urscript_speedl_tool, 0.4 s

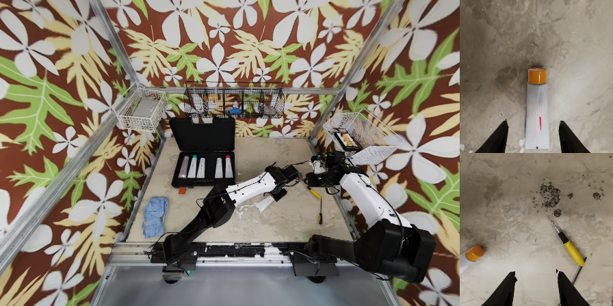R 415 659 339, -2 94 35, 100 2 0, 43. L 234 714 306, 23 96 17, 58 1 -81, 56. Camera 797, 0 78 63, 100 0 0

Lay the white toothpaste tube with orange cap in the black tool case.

speedl(in_tool([0.001, 0.000, 0.000, 0.00, 0.01, 0.00]), a=5) # right
rq_move(136) # right
speedl(in_tool([-0.004, 0.014, 0.089, 0.00, 0.05, 0.01]), a=5) # left
rq_move(103) # left
